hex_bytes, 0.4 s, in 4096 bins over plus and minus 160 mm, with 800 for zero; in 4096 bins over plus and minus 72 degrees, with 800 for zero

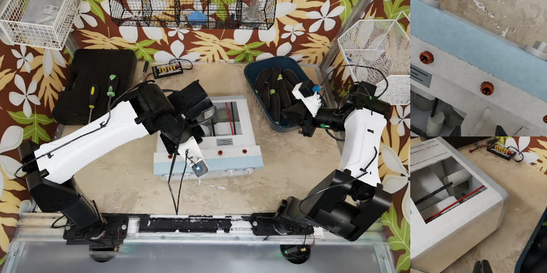R 250 585 398, -72 50 47, 55 1 83, 0. L -31 598 298, 25 96 14, -85 28 -44, 27. Camera 834, 1 88 48, 100 -1 0

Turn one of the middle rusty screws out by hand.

800800800800800800FFF8077B686077282B90BB39
